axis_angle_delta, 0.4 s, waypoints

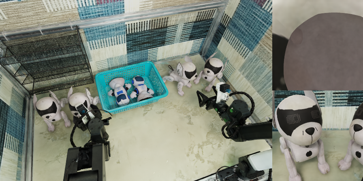R 373 -308 136, 100 4 -9, 3 -100 -6, 92. L 471 298 127, 94 33 -6, 33 -94 9, 72. Camera 35 182 823, 54 -19 -82, -32 -95 1

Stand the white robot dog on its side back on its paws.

right position: 0.0 0.0 0.0
left position: -0.2 0.2 -2.0; rotation: 0.31 -0.94 -0.15 1.6; gripper: 3.2
